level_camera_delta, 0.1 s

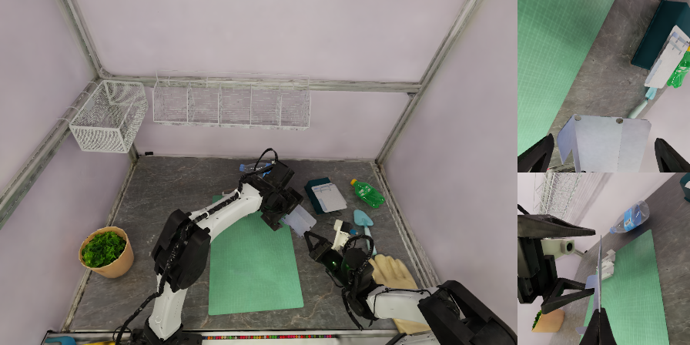R 198 736 393, -54 16 83, 55 81 21, 1. L 142 724 464, 52 83 21, 64 -54 55, 92. Camera 881, 4 75 66, 100 -6 0

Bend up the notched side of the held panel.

R501501500522495466499 L500500500500500500501
